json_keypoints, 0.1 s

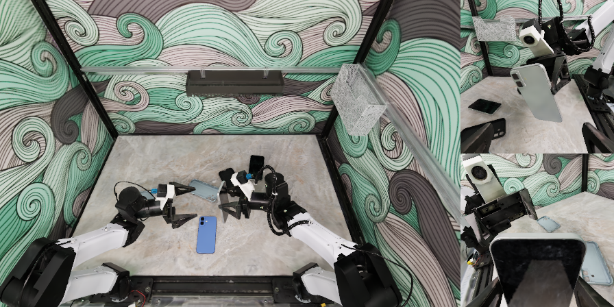R 238 -43 208, 20 95 -22, 93 -25 -25, 71. L 219 64 222, 15 -99 2, -99 -15 -3, 93. Camera -133 -63 885, 65 0 -76, 0 -100 0
{"right": {"points": [214.3, -157.7, 235.3, 196.0, -31.7, 219.9, 280.6, -54.8, 197.0]}, "left": {"points": [200.4, 182.5, 220.1, 163.0, 55.4, 220.6, 274.3, 72.5, 223.9]}}

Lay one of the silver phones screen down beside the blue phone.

{"right": {"points": [219.3, -132.9, 259.8, 183.2, -12.0, 258.1, 261.4, -14.0, 254.6]}, "left": {"points": [201.7, 182.4, 219.4, 164.8, 55.0, 220.3, 276.4, 72.8, 222.2]}}
